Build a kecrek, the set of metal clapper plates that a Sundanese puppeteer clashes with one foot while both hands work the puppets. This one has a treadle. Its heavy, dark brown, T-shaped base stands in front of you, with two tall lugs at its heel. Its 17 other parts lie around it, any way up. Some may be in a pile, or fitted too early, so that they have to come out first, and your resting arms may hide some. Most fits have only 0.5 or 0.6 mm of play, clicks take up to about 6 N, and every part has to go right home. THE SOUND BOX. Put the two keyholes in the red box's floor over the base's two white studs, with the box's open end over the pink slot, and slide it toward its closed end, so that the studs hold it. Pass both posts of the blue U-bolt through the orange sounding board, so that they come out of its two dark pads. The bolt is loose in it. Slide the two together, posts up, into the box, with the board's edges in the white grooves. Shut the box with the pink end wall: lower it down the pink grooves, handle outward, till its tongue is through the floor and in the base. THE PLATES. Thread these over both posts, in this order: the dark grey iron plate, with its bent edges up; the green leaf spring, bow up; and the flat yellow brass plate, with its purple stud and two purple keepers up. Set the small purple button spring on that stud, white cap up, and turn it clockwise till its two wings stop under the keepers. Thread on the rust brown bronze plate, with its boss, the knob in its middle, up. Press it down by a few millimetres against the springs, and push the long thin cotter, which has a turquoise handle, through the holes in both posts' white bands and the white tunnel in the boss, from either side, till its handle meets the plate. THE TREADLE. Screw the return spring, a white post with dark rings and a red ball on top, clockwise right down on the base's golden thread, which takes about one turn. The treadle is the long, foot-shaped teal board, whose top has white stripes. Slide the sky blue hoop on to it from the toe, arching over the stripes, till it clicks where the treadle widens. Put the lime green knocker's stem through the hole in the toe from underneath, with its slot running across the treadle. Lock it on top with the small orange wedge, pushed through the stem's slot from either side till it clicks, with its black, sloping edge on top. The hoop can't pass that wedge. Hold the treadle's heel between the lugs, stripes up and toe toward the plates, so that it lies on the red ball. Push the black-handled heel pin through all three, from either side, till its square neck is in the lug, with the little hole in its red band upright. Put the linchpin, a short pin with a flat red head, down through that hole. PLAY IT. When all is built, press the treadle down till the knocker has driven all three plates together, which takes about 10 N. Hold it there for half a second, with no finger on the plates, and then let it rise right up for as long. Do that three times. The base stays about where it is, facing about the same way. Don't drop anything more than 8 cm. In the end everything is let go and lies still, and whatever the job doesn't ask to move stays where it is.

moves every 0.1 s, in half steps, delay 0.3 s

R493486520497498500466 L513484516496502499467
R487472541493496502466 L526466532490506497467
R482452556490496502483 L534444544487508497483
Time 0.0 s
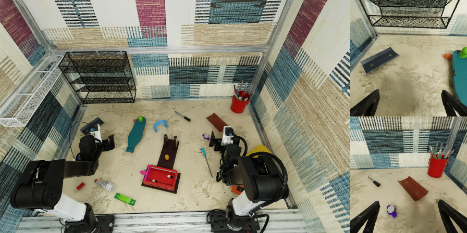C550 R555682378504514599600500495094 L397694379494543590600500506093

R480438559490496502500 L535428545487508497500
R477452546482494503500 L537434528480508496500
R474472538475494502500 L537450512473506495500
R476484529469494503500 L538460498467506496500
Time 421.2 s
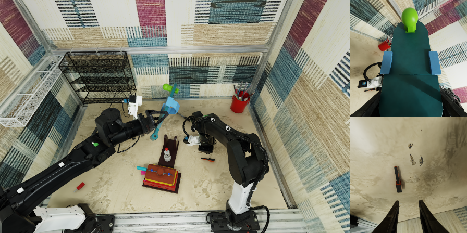C550 R539700360524597506526487596032 L486621353586507550530413460078

R520534451477496494500
R520528451477498494500
R517522452478498495500
R514518455480500493500
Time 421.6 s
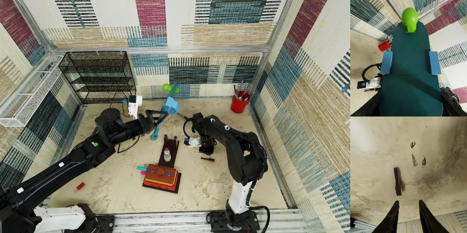C550 R540702360525597505524489596032 L486621353586507550530413460078

R514516452481500495500
R514516452480500493500
R514516452480500493500
R512510458481500495500
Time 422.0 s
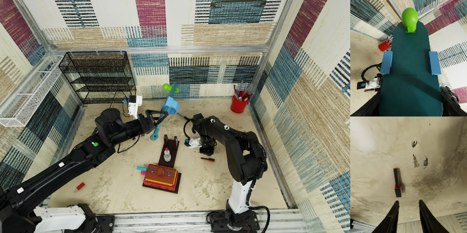C550 R540704360525597505523489597032 L486621353586507550530413460078

R510506466485500496500
R506502477490500497500
R503502487493500499500
R501500493
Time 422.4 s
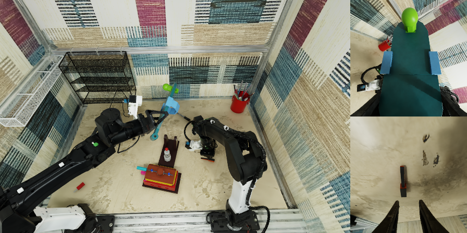C550 R541706356526596501523493597032 L486621353586507550530413460078

hold
hold
hold
hold
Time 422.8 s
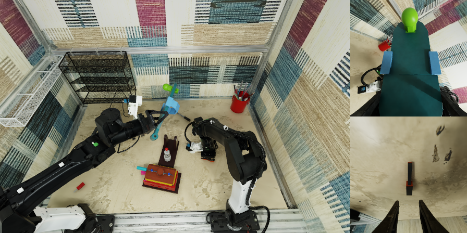C550 R542706353528596496523497597032 L486621353586507550530413460078

R504504501
R510508498502504501500
R510520498
R509526502
R504524508506500502500
R501524514506500502500
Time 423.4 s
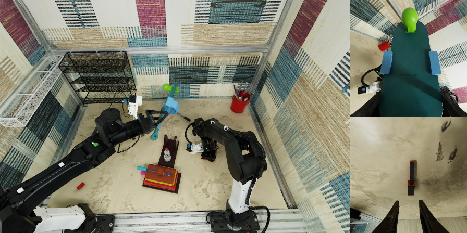C550 R543706352528596495523498597032 L486621353586507550530413460078

R501522514506498502500
R501522514506500502500
R501520511
R501520511
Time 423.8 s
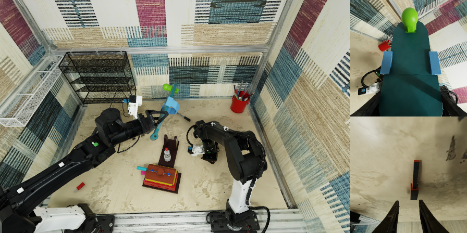C550 R545710351528596494524499597032 L486621353586507550530413460078

R501518511
R501512511
R500506513
R498504512
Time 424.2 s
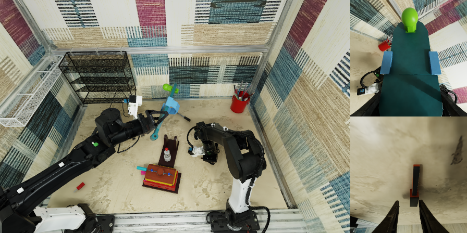C550 R545713351528596494524499597032 L486621353586507550530413460078

R499504510
R498504509504498501468
R499502507502498501468
R499502504502500501487
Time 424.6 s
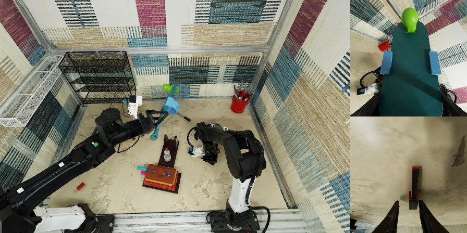C550 R545714351528596495524498597032 L486621353586507550530413460078

R499502502500500500490
R499502502502500501490
R499502502502500501490
hold
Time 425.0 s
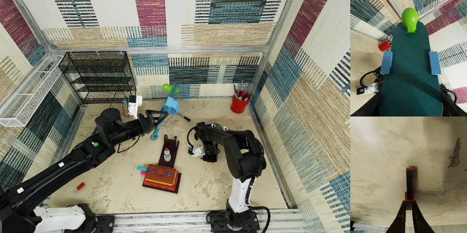C550 R545714352528596496524497597011 L486621353586507550530413460078

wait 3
R493470505503502503490 L484464484506502492490
R489438507506502505490 L467428467513502485490
R474434522515504513490 L449412455515506482490
R459432536525508520490 L436412449514510483490
R457444539526510522490 L441436456509512489490
R445452548531512528490 L443482463497518500490
R432454560539514535490 L443516465487524510490
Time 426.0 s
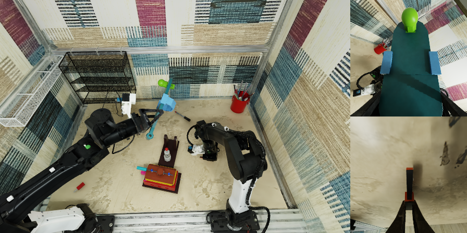C550 R544711353525597498524496597011 L481612349587498550525415454078

R425450568542514537490 L457556480477520515490
R424448567542512537490 L475582487470516517490
R433452556534510534490 L494594492470512517490
R435452550531510534490 L506608502470506517490
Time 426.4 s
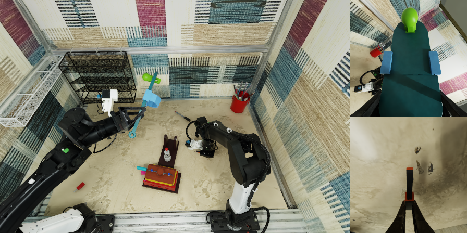C550 R538708359513599509530487595011 L469606346588495547521416451078

R436450548531510534490 L507608514473498517490
R435448547531508534490 L510602519479494516490
R427440554535508539490 L507572516485494511490
R418434561538508545490 L505544512492496509490
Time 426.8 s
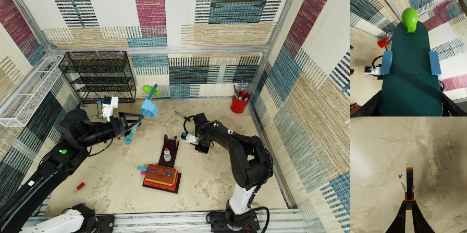C550 R529705367499597523536479591011 L467618345590506544525411461078

R434438551530508538490 L502522507496498505490
R428430555531506541490 L502514504
R424424557533506545490 L503512503
R433430549530506538490 L503512503
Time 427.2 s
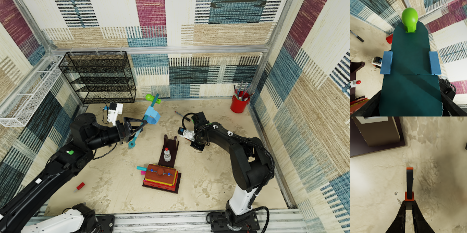C550 R521702373486593534542474587011 L467627346588514546531410468078

R428424549531504541490 L503512503
R422418552531504547490 L503512503
R430424546528504541490 L502510501
R426420548528502544490 L500506500
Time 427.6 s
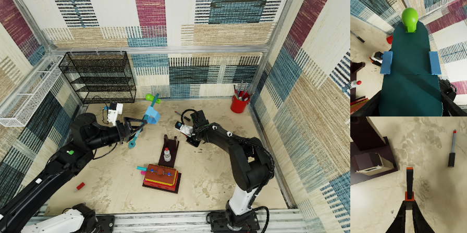C550 R513698380473586544549472583011 L467627347588514546531410468078

R421420548527502549490
R433430540524502540490
R429432542523500545490
R423430542523498550490
